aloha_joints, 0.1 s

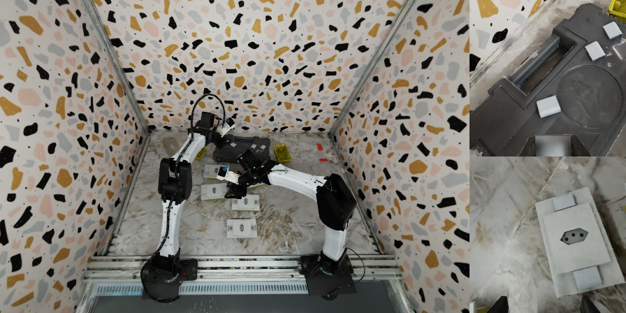R joints 43 112 83 -31 -29 -24, 286 82 111, -2 66 -76, 97 -18 -18, 55. L joints -15 135 120 -34 29 31, 566 79 138, 44 -61 -66, -82 -56 -3, 26. Camera -114 93 882, 61 -5 -79, -4 -100 3
[-0.253, 2.354, 2.091, -0.593, 0.501, 0.547, 0.27, 0.759, 1.956, 1.455, -0.545, -0.514, -0.421, 0.58]

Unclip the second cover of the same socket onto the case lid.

[-0.223, 2.523, 2.284, -0.633, 0.435, 0.478, 0.22, 0.718, 2.106, 1.637, -0.645, -0.542, -0.781, 0.59]
